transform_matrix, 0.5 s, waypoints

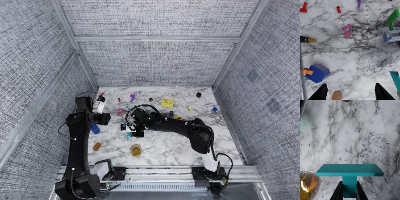R 212 172 105, -4 58 -82, 99 14 5, 17. L 263 331 235, 56 -10 -82, -22 -98 -3, 68. Camera -132 55 878, 63 0 -78, 0 -100 0
right matrix: -0.143 0.989 -0.036 0.212 0.806 0.137 0.575 0.172 0.574 0.054 -0.817 0.105; gripper: 0.017
left matrix: 0.798 -0.219 0.562 0.263 -0.194 -0.975 -0.104 0.331 0.571 -0.026 -0.821 0.235; gripper: 0.068

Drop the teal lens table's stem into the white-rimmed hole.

right matrix: -0.102 0.995 0.009 0.212 0.556 0.049 0.830 0.152 0.825 0.089 -0.558 0.175; gripper: 0.002
left matrix: 0.364 -0.853 0.374 0.227 -0.686 -0.517 -0.512 0.225 0.630 -0.070 -0.773 0.251; gripper: 0.083
